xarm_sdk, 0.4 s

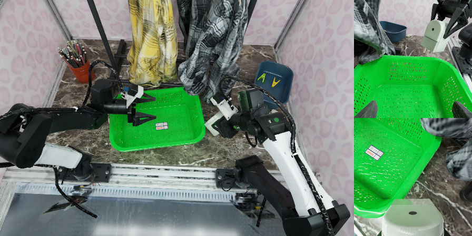R 171 -202 169, 41 41 -82, 70 -72 -1, 56. L 218 50 166, 10 -98 -17, -99 -12 9, 82. Camera -188 -47 857, 47 0 -88, 4 -100 2
right.set_servo_cartesian([170.9, -202.5, 169.3, -179.6, -35.3, 43.9])
right.set_gripper_position(503)
left.set_servo_cartesian([217.7, 50.2, 166.3, 151.7, -78.8, -55.3])
left.set_gripper_position(737)

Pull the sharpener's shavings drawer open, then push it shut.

right.set_servo_cartesian([169.1, -159.2, 181.7, -180.0, -42.3, 60.2])
right.set_gripper_position(140)
left.set_servo_cartesian([207.0, 1.1, 178.5, 162.7, -83.9, -82.1])
left.set_gripper_position(720)
